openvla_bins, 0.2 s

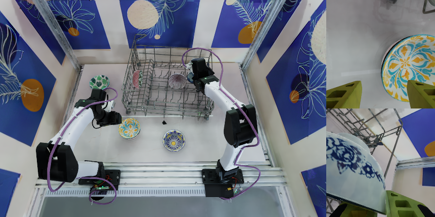R 230 -200 977, 34 -41 85, 60 -60 -53, 7. L -253 73 936, 24 33 91, 97 -15 -20, 45. Camera 960, -1 -51 -86

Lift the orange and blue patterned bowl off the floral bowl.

128 131 131 127 128 128 0 125 130 128 125 128 120 127
